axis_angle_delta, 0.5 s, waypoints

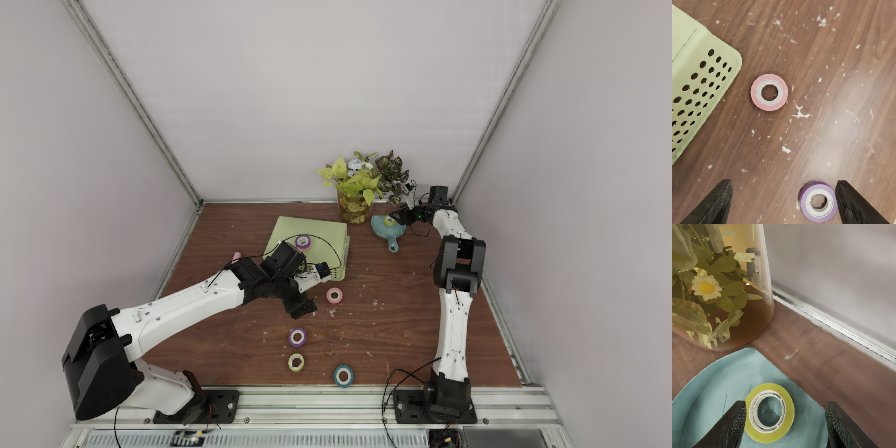R 641 -303 59, 59 59 -55, 65 -75 -11, 57. L 247 25 121, 19 -42 -89, -90 -44 2, 74. Camera -53 -65 796, 65 1 -76, 0 -100 -1

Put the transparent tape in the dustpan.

right position: -3.1 -7.0 4.2; rotation: 0.03 -0.03 -1.00 3.8; gripper: 5.6
left position: -9.6 -4.9 -0.6; rotation: -0.21 -0.20 -0.96 8.1; gripper: 7.4
